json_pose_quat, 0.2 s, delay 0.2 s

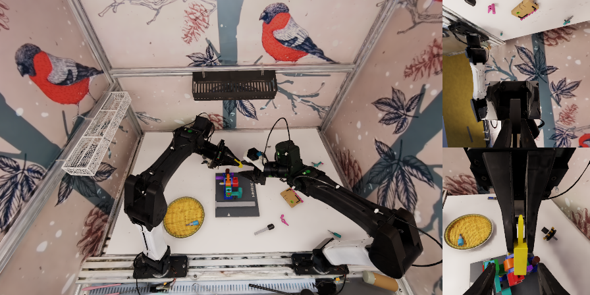R 291 -18 257, 32 86 -39, 95 -30 12, 41. L 299 7 287, -23 -90 -37, 95 -29 12, 10. Camera -119 63 883, 64 0 -77, -2 -100 -1
{"right": {"position": [0.291, -0.018, 0.257], "rotation": [0.283, -0.655, -0.518, -0.472], "gripper": 0.041}, "left": {"position": [0.299, 0.007, 0.287], "rotation": [0.371, 0.687, 0.464, -0.419], "gripper": 0.010}}

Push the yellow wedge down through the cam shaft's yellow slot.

{"right": {"position": [0.298, -0.011, 0.264], "rotation": [0.284, -0.649, -0.521, -0.477], "gripper": 0.040}, "left": {"gripper": 0.000}}
